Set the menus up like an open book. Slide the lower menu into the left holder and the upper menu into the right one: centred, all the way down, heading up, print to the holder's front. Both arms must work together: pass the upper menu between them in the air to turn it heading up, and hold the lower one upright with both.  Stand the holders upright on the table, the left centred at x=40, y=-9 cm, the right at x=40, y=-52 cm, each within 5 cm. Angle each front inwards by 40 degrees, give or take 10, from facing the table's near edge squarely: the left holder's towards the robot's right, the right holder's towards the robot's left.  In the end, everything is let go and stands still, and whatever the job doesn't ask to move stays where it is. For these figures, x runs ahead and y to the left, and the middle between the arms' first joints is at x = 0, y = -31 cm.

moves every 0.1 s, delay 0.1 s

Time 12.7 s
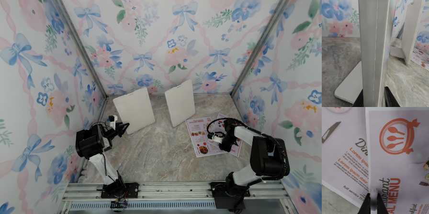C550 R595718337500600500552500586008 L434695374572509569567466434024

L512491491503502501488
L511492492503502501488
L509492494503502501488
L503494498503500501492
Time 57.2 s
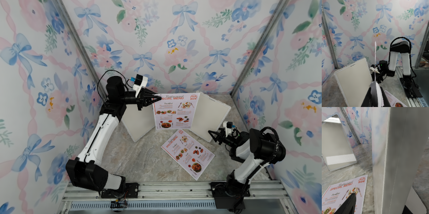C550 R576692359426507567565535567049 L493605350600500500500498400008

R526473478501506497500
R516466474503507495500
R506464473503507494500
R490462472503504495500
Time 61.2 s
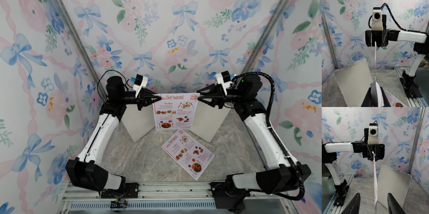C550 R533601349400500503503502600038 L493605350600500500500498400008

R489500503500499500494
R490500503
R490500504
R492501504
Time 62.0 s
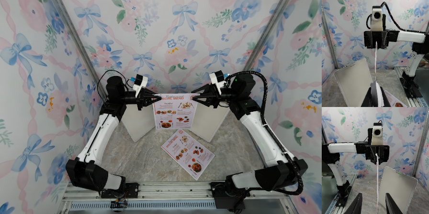C550 R527601349400500498498502600032 L493605350600500500500498400008

R498501504
R498501504
R499501504500502499468
R499501504500502499468
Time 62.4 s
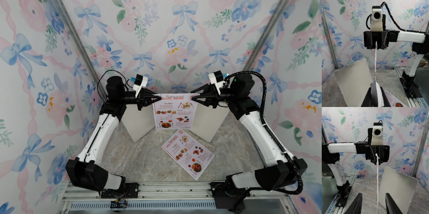C550 R527601349400500498498502600022 L493605350600500500500498400008

R499502503499501500488
R499503502499501500493
R499503501500500500493
R499504501499500500493
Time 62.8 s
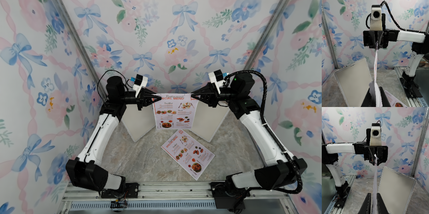C550 R527601350400500500500502600008 L493605350600500500500498400008

R499504501
R499503500
hold
hold
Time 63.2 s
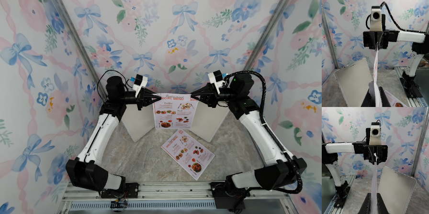C550 R527601350400500500500502600008 L493605350600500500500498400008

hold
hold
hold
hold
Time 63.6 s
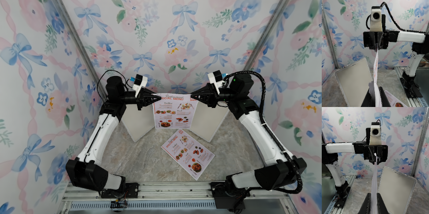C550 R527601350400500500500502600008 L493605350600500500500498400008

hold
L500500500500500500529
L500500500500500500529
L500500500500500500521
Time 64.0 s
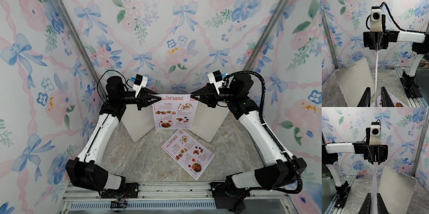C550 R526602350400500500500503600008 L493605350600500500500498400025

hold
hold
hold
hold
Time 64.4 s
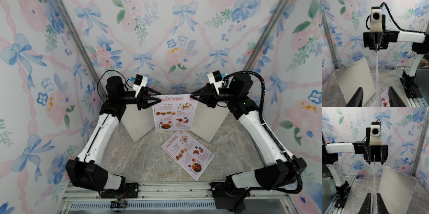C550 R526602350400500500500503600008 L493605350600500500500498400036

hold
R504498500
R506497500
R511495500
R517492501
R524486501502502500493
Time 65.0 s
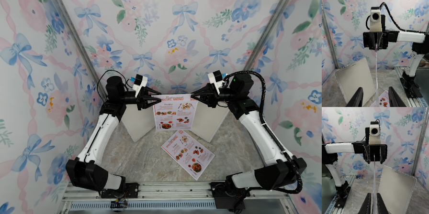C550 R527602350400500500500503600008 L493605350600500500500498400036

R528481499502502501493
R532475499503504501493
R535472499503505501493
R536465497505508502493
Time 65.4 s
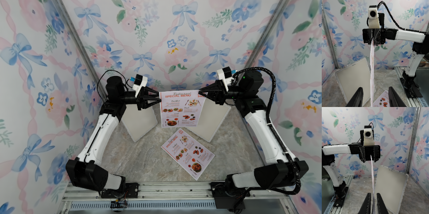C550 R535599353400500506506505600008 L493605350600500500500498400036

R535462496506509502493
R523470494505506502493
R522469495505508502493 L503502501500498500500
R525466498505511502493 L506504501
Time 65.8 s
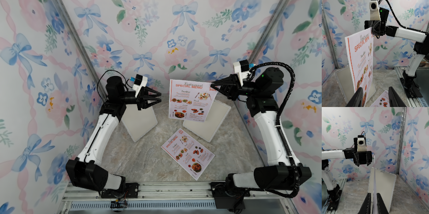C550 R547590355402497517517503598008 L493605350600500500500498400036

R523470498505510502493 L506504501500497500500
R524466499506512502493 L512508502500494500506
R525465501505514502493 L517510504501491499506
R523468502505513502493 L515507502501492499500
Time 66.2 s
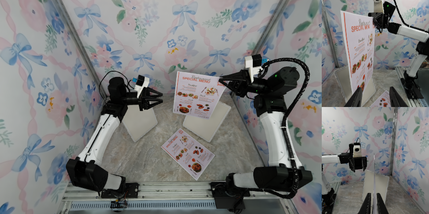C550 R554584355403495525525501597008 L495607351600501501501496400038

R526469505504514503493 L520508505503488499507
R529473511501515504493 L525510507503484499507
R525477511500514504493 L523509506503486499500
R525478513501513504493 L525510509503483499508
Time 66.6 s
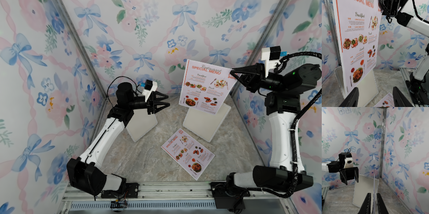C550 R563573355409492540540495592008 L504613351600502510510495401048

R527482515500512504493 L526510514504480499508
R528485518499512504493 L525511513503480499500
R530486520500512504493 L528512513504479499509
R530487519500511504493 L527512516505477499509
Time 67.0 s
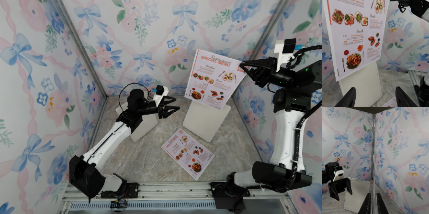C550 R570568358414490549550495587008 L514619352597503522523495403057

R529489518500510504493 L525511516505479499500
R529491519501509503493 L526514519504478499508
R529494520501508503493 L528517522503476499508
R527494519502507502493 L526517519503478499505
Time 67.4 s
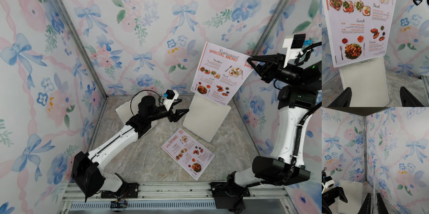C550 R577566362418488556556497583008 L523622353593503536536496407068

R525496518502507502493 L527518519503478499509
R524498518502506502493 L526516521504477498508
R521498515503505502493 L523513518504479498500
R519498514503505501493 L522511517504480498507
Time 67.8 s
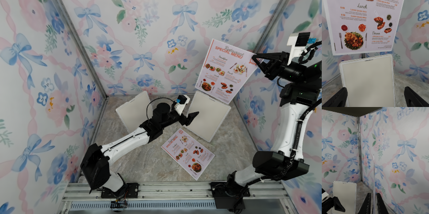C550 R585566367421487560561498579008 L536632356585506553553497415080

R516499512502504501493 L517503516505481497507
R515499511502504501493 L515496514506482496500
R512498509502504501493 L511490512506486496500
R511499508502503501493 L508488510505488495500
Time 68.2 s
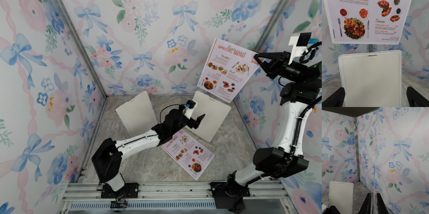C550 R588567370422487562562498578008 L543640358576508564565499424086

R509499507502503501493 L507488509505489496500
R510499507502503501493 L507490507504491496500
R510501508501503501493 L508492506504492497500
R511502509500503502493 L507493505504493497500
